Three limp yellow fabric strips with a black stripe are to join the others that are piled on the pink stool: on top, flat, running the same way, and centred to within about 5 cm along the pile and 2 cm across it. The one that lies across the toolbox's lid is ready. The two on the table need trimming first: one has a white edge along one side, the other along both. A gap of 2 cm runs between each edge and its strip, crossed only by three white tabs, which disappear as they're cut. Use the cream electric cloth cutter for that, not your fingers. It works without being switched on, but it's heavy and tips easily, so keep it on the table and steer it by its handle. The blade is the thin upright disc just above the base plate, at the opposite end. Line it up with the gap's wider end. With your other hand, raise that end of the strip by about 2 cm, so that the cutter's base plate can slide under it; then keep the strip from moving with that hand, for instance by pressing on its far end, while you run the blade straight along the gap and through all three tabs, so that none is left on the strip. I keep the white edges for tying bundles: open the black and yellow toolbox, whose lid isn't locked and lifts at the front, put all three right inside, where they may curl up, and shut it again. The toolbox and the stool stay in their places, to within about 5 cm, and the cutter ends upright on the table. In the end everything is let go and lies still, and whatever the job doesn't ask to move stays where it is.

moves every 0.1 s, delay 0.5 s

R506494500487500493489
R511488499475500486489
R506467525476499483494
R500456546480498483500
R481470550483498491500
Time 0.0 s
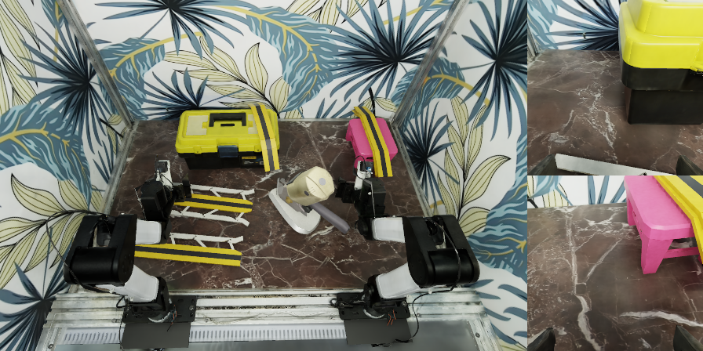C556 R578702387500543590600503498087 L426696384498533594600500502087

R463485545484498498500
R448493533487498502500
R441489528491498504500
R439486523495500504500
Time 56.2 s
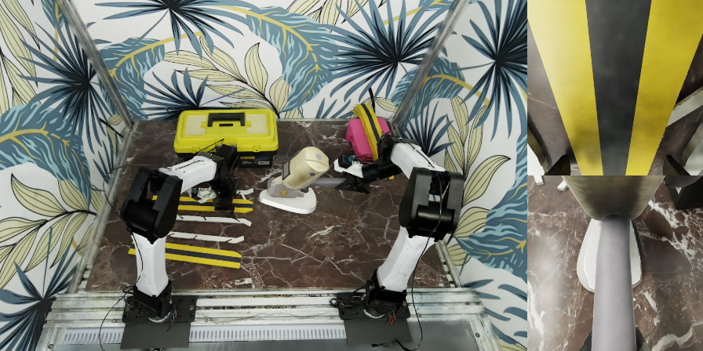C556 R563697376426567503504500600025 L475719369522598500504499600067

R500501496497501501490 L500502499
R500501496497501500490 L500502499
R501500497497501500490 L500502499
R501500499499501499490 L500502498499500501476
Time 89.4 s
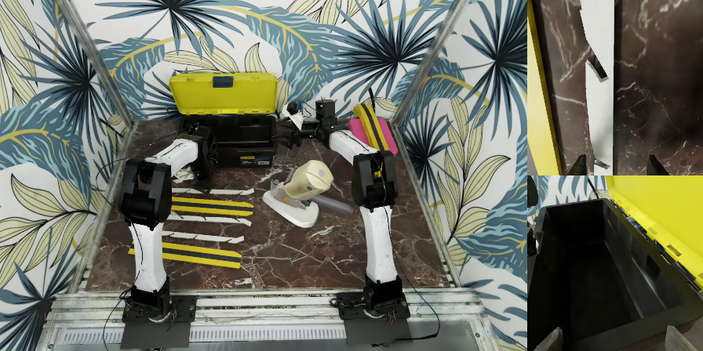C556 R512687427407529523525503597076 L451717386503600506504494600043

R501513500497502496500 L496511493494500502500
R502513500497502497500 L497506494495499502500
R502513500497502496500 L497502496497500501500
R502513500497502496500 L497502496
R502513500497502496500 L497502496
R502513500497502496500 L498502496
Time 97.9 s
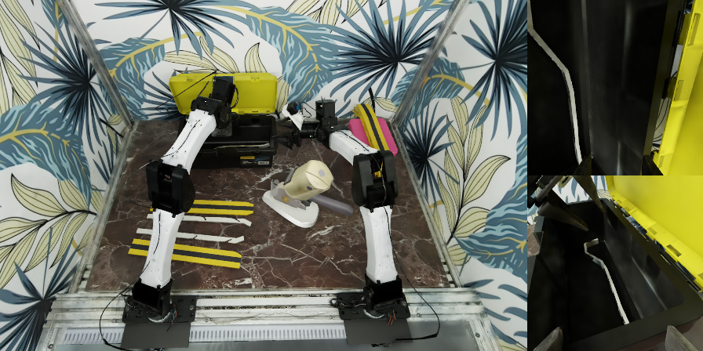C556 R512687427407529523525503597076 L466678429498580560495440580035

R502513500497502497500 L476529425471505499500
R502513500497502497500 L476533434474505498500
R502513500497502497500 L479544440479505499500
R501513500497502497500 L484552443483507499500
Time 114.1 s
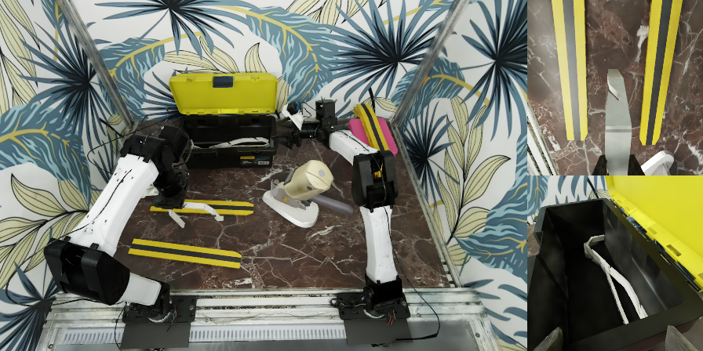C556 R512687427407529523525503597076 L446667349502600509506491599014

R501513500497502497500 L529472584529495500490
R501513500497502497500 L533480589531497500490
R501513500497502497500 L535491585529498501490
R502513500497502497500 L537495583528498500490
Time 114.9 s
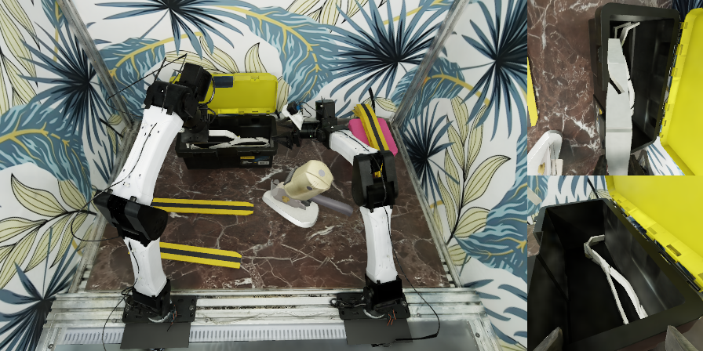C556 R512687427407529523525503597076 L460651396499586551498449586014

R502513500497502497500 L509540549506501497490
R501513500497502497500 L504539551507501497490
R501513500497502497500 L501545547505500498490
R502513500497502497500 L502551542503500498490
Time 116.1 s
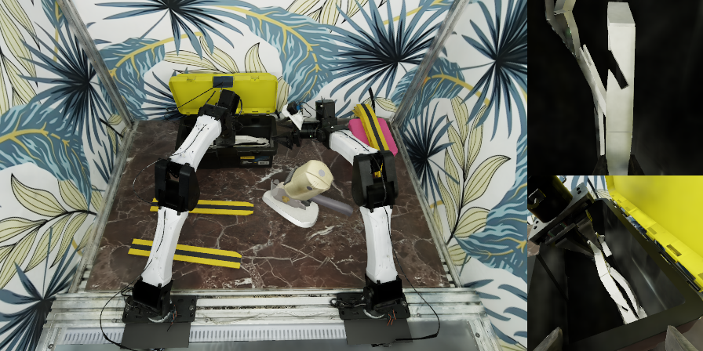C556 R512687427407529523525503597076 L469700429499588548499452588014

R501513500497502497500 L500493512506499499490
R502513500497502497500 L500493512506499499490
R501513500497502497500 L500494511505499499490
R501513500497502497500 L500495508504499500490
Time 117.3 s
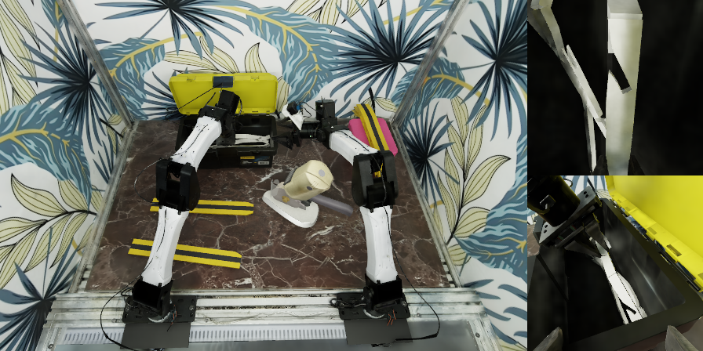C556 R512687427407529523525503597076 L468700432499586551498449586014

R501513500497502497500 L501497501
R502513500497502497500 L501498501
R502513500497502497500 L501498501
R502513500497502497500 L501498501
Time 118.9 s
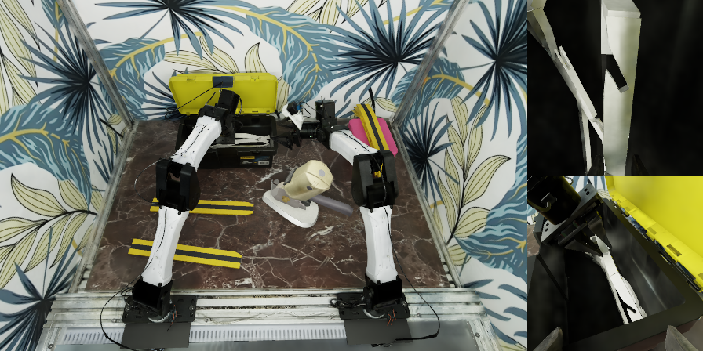C556 R512687427407529523525503597076 L469698434499584555496445584044

R501513500497502497500 L503402483535501502500
R502513500497502497500 L502407474541502503500
R502513500497502497500 L503404476546501503500
R502513500497502497500 L502421485547501503500
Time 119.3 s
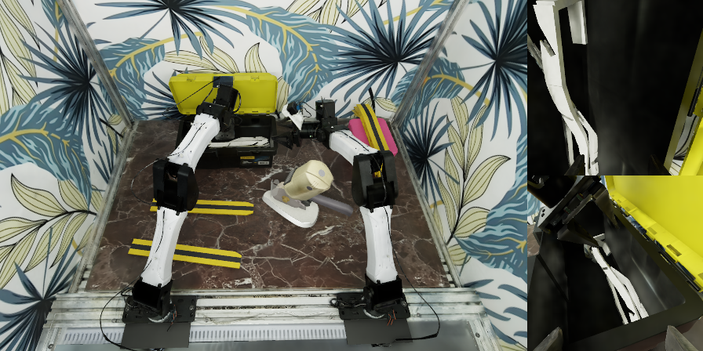C556 R512687427407529523525503597076 L467686435497578562494438578045

R501513500497502497500 L501440490546500504500
R501513500497502497500 L502458494544500505500
R502513500497502497500 L503465494542500505500
R501513500497502497500 L506471495539502506500
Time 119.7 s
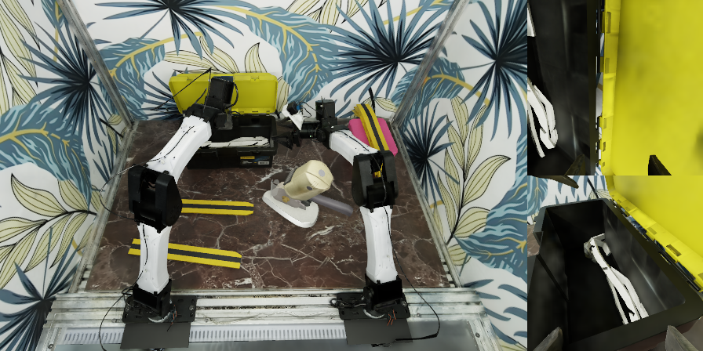C556 R512687427407529523525503597076 L468662429496556583494417556045

R501513500497502497500 L508476496536503506500
R502513500497502497500 L510500505519503507500
R501513500497502497500 L511528513500503509500
R502513500497502497500 L511532517492504509500
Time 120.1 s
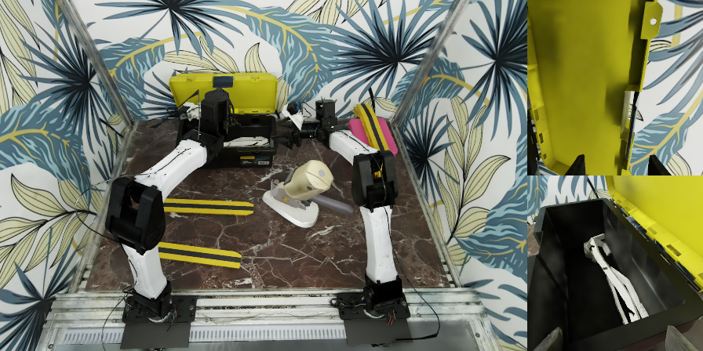C556 R512687427407529523525503597076 L468648426495515599495401515045

R502513500497502497500 L509523518492504509500
R502513500497502497500 L509516521493504508500
R501513500497502497500 L507518525492504508500
R501513500497502497500 L506523526491503509500
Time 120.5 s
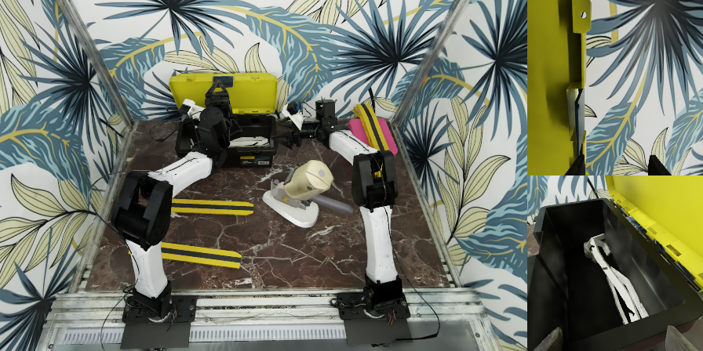C556 R512687427407529523525503597076 L469641428494482598496402482045

R502513500497502497500 L506527525491503509500
R502513500497502497500 L506526519492503508500
R502513500497502497500 L505524515492503508500
R501513500497502497500 L505527511492503508500
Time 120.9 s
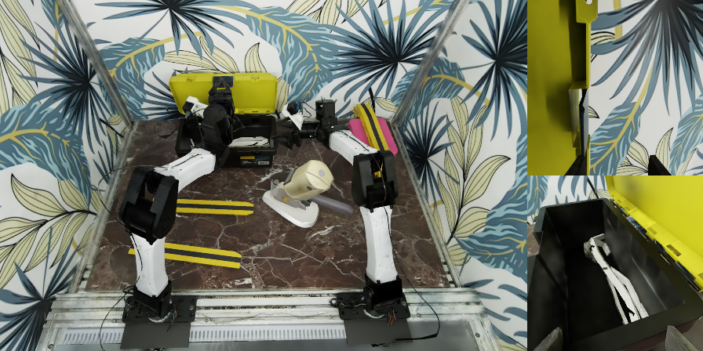C556 R512687427407529523525503597076 L470639433494481598496402480045

R501513500497502497500 L505528508491503508500
R502513500497502497500 L506529507491503508500
R502513500497502497500 L506530507491503508500
R502513500497502497500 L506529507491503508500
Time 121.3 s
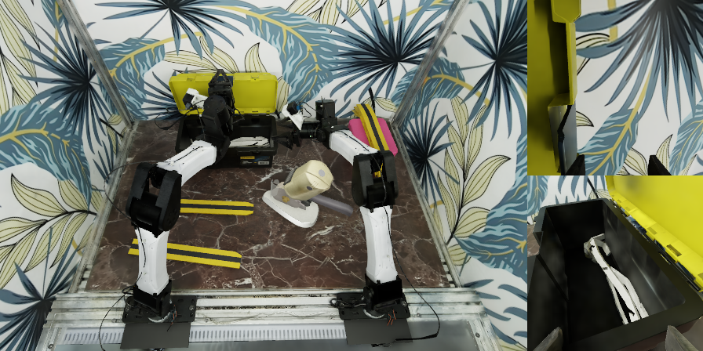C556 R512687427407529523525503597076 L469638438494479598496402479045

R502513500497502497500 L506530507491503508500
R501513500497502497500 L506529506491502508500
R501513500497502497500 L506529506491502507500
R502513500497502497500 L505528505491501506500
R502513500497502497500 L504528505492501505500
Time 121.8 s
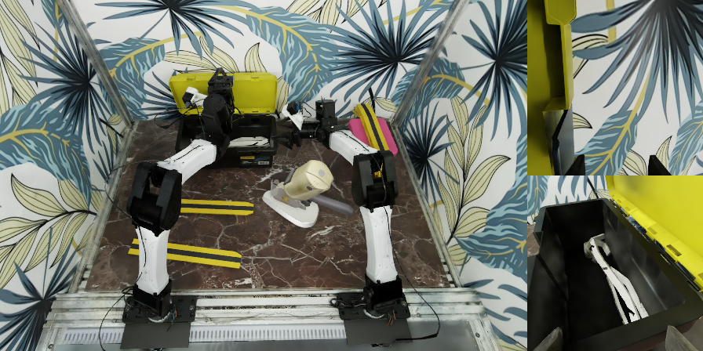C556 R512687427407529523525503597076 L469637438494479598496402479045

R501513500497502497500 L504526504492501503500
R501513500497502497500 L504525504492501503500
R502513500497502497500 L503525504492501502500
R501513500497502497500 L502515496496500501506
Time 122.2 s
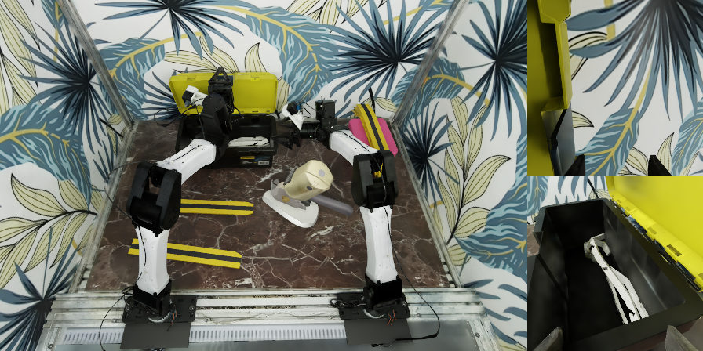C556 R512687427407529523525503597076 L469637439496479598499402479045

R501513500497502497500 L501505489499500500506
R501513500497502497500 L500508482
R502513500497502497500 L499511476497499500500
R501513500497502497500 L500517478491499501500
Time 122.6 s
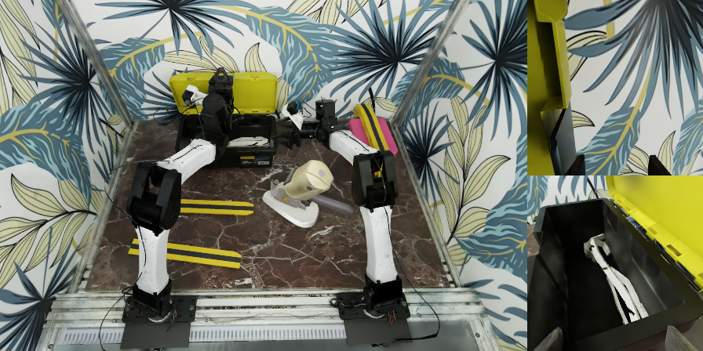C556 R512687427407529523525503597076 L470637439496479598500402479045

R501513500497502497500 L501524482486499502500
R502513500497502497500 L501526487487498502500
R501513500497502497500 L501530491489498501500
R501513500497502497500 L500527498491498500500
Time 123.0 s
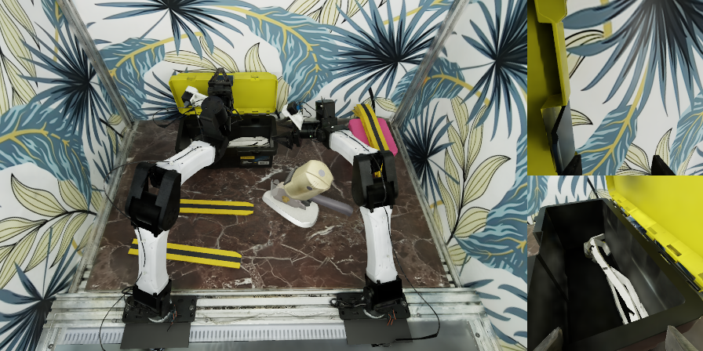C556 R512687427407529523525503597076 L469638437497477597500403477050

R501513500497502497500 L500526503492498500500
R501513500497502497500 L500524512492498500500
R502513500497502497500 L500524520491498501500
R501513500497502497500 L501524524491499501500
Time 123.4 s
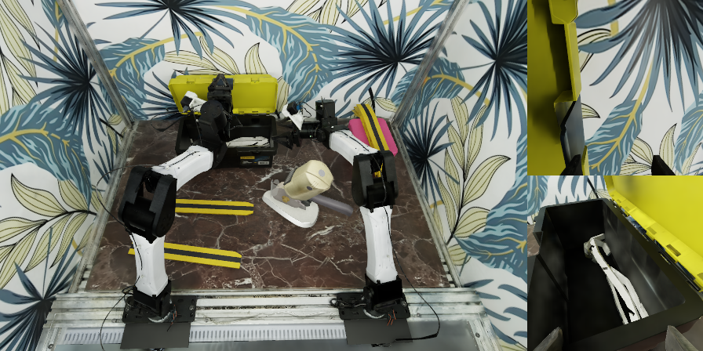C556 R512687427407529523525503597076 L470639432498482598501402482050

R501513500497502497500 L501526523491499501500
R501513500497502497500 L501528517491500501500
R501513500497502497500 L501529514490500501500
R501513500497502497500 L501531509490500501500
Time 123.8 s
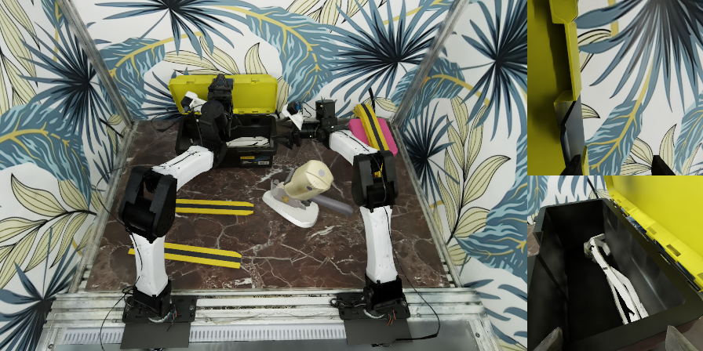C556 R512687427407529523525503597076 L470639434498481598501402481050

R502513500497502497500 L501532507490500501500
R502513500497502497500 L501532505490500501500
R501513500497502497500 L501532505490500501500
R501513500497502497500 L501532505490499501500
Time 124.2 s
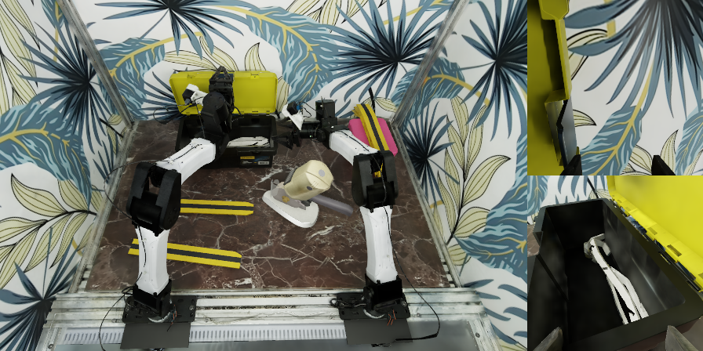C556 R512687427407529523525503597076 L470637439497480598501402480050

R501513500497502497500 L501532505490499501500
R501513500497502497500 L501532505490499501500
R502513500497502497500 L501532505491499501500
R501513500497502497500 L501519495493500500500
R501513500497502497500 L500507486496500500500
R501513500497502497500 L500512479493500500500
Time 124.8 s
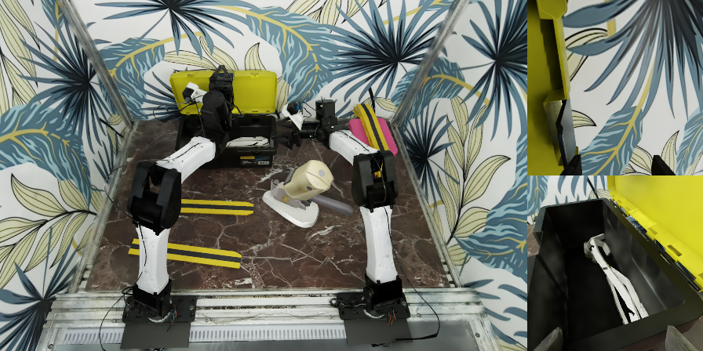C556 R512687427407529523525503597076 L470637440498481598501402481050

R502513500497502497500 L499516473490499500500
R501513500497502497500 L499523477489498500500
R501513500497502497500 L500528483489498500500
R501513500497502497500 L498497486499497496500
R502513500497502497500 L496472488507497494500
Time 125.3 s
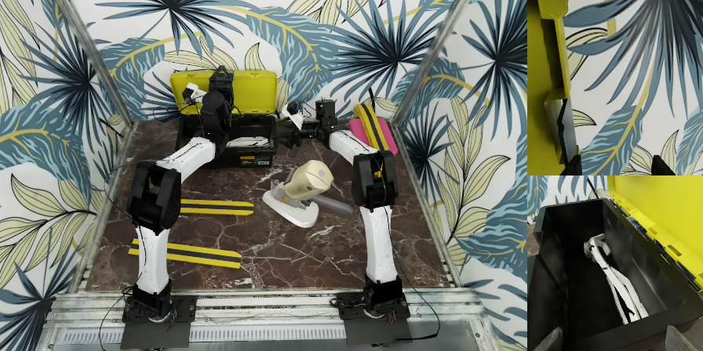C556 R512687427407529523525503597076 L470638439498481598501402481050

R501513500497502497500 L496461489510497493500
R501513500497502497500 L496460489511497493500
R501513500497502497500 L496460489511497493500
R502513500497502497500 L496460489511497493500
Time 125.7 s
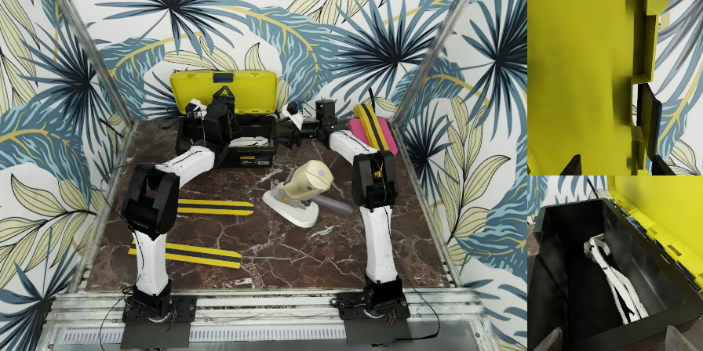C556 R512687427407529523525503597076 L471655435500501600507400501050

R502513500497502497500 L497460490511498493500
R501513500497502497500 L497462491510498494500
R501513500497502497500 L497470494508499495500
R501513500497502497500 L498484497505500497500
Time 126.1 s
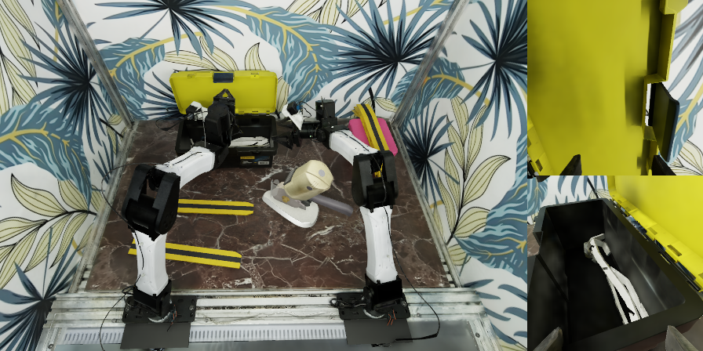C556 R512687427407529523525503597076 L471656435499503600508400503050

R501513500497502497500 L500498500
R501513500497502497500 L501506502
R501513500497502497500 L501508502
R501513500497502497500 L501508502
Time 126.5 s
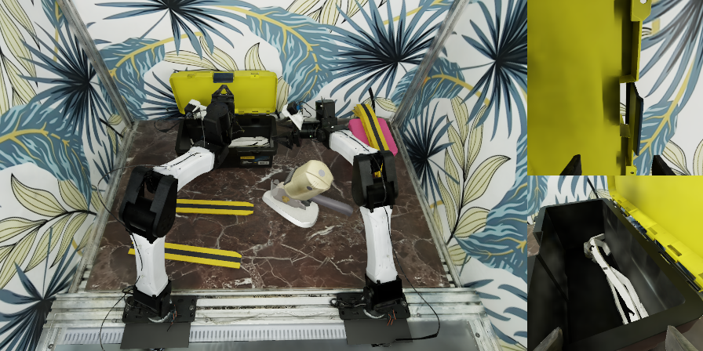C556 R512687427407529523525503597076 L470647432497495600503400495050

R501513500497502497500 L500508502
R501513500497502497500 L501508502
R501513500497502497500 L500507502
R501513500497502497500 L501506502
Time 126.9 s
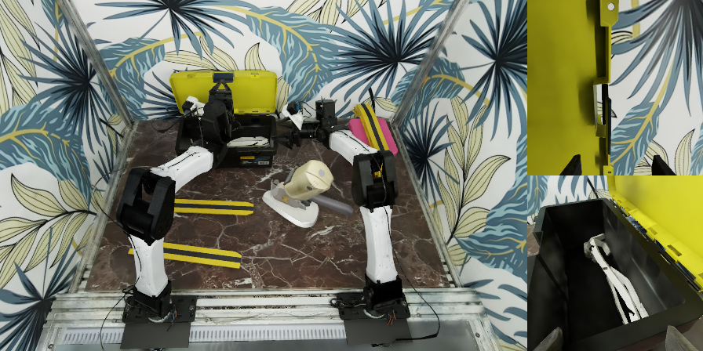C556 R512687427407529523525503597076 L470644432497492600501400492050

R502513500497502497500 L501506502
R501513500497502497500 L501506502
R502513500497502497500 L501506502
R501513500497502497500 L501506502
R501513500497502497500 L501505502
R501513500497502497500 L501505501
R501513500497502497500 L501504501
R502513500497502497500 L501502501
R501513500497502497500
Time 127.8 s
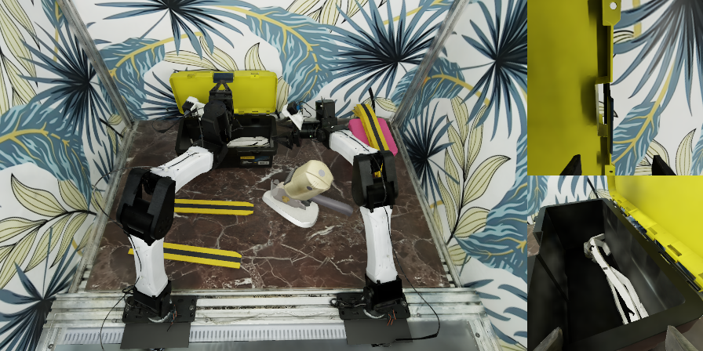C556 R512687427407529523525503597076 L470645432497492600501400492050

R501513500497502497500
R501513500497502497500
R502513500497502497500 L500498500
R501513500497502497500 L499498500
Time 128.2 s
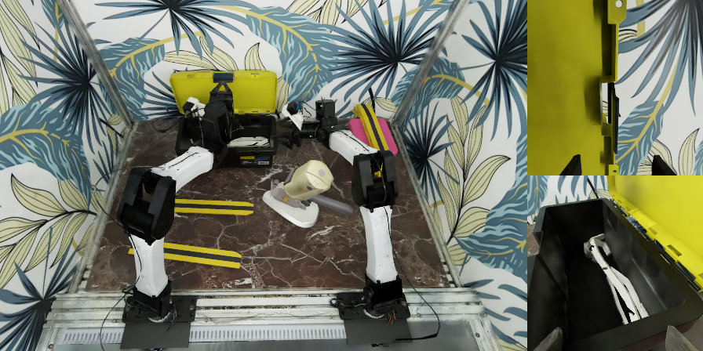C556 R512687427407529523525503597076 L470646432497493600502400494050

R501513500497502497500 L500497508500499500500
R501513500497502497500 L499496516499499500500
R501513500497502497500 L500495523
R501513500497502497500 L498493525498500500500
R501513500497502497500 L497492523
R501513500497502497500 L497493521
R501513500497502497500 L499495515
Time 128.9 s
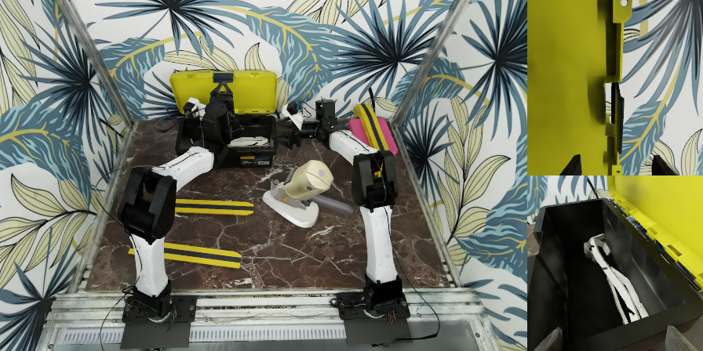C556 R512687427407529523525503597076 L471647434497495600502400495050

R502513500497502497500 L500496511499500499500
R501513500497502497500 L499496506
R501513500497502497500 L499494504
R502513500497502497500 L498493502
